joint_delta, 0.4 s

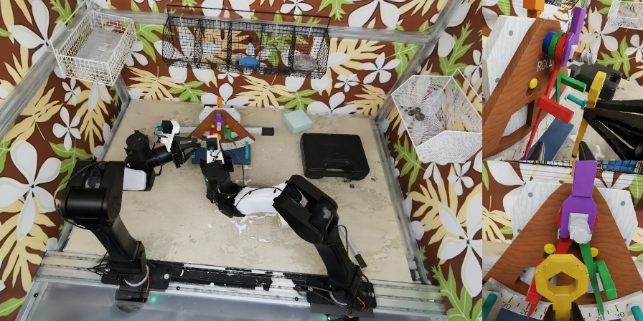R joints 60 124 74 48 54 -3, 384 105 170, 99 11 -4, 12 -99 9, 12. L joints 3 97 35 59 59 -8, 384 178 174, 54 -84 -4, -82 -54 20, 29. Camera -158 2 876, 57 2 -82, 8 -100 3

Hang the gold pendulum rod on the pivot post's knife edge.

R497491507529510514488 L500500500500500500501
